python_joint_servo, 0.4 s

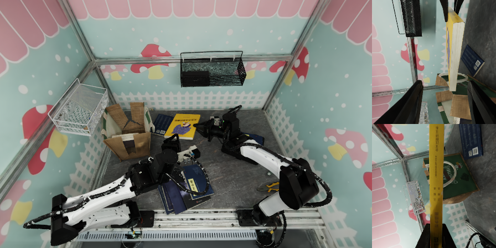R joints 27 88 61 12 -34 93, 367 -7 268, 45 86 -24, -29 -11 -95, 13. L joints -63 58 51 -13 -46 67, 252 87 311, 94 -23 -25, -28 -9 -96, 55. Camera -129 47 890, 64 0 -77, -1 -100 0
right.servo_j([0.480, 1.542, 1.066, 0.207, -0.587, 1.629])
right.gripper.move(0.013)
left.servo_j([-1.098, 1.009, 0.896, -0.227, -0.809, 1.174])
left.gripper.move(0.055)

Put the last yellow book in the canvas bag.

right.servo_j([0.479, 1.545, 1.070, 0.196, -0.590, 1.626])
right.gripper.move(0.000)
left.servo_j([-0.975, 1.127, 0.836, -0.011, -0.678, 1.219])
left.gripper.move(0.056)
